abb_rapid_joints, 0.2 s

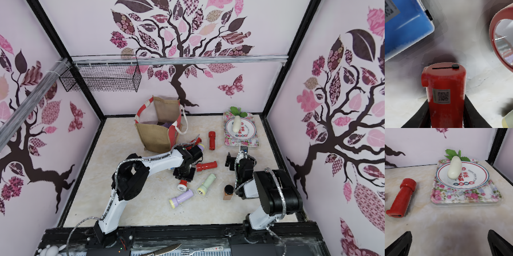R joints 4 92 13 59 9 5, 360 -307 89, 94 -9 -34, -10 -99 -3, 93. L joints -51 128 95 -57 1 -33, 267 -18 17, 0 0 -100, -29 -96 0, 35. Camera -128 -59 913, 64 0 -77, -2 -100 -1
T_ROB_R: MoveAbsJ [3.6,91.8,12.9,59.1,8.7,5.2], vmax, fine, tool0;
T_ROB_R: g_MoveTo 93.4;
T_ROB_L: MoveAbsJ [-51.2,128.1,94.7,-56.9,1.3,-33.2], vmax, fine, tool0;
T_ROB_L: g_MoveTo 35.2;

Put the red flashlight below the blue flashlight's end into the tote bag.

T_ROB_L: MoveAbsJ [-50.9,127.8,95.8,-59.8,1.0,-31.5], vmax, fine, tool0;
T_ROB_L: g_MoveTo 0.0;
